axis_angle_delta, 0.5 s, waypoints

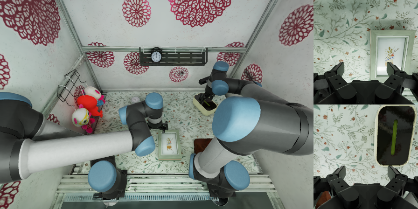R 475 -296 180, 0 0 -100, 46 -89 0, 85. L 240 64 176, 1 0 -100, 0 -100 0, 85. Camera -129 59 876, 64 -1 -77, -1 -100 0

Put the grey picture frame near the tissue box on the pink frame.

done
